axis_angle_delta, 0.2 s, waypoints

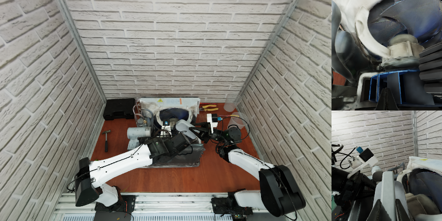R 290 -80 299, 22 96 17, 97 -19 -18, 16. L 267 51 244, 80 3 -59, 3 -100 0, 0. Camera -95 53 861, 66 0 -75, 2 -100 2

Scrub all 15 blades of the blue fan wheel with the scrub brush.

right position: 0.2 1.2 -0.2; rotation: -0.23 0.25 0.94 2.2; gripper: 0.0
left position: -0.3 -0.4 -0.7; rotation: 0.26 0.79 -0.55 1.8
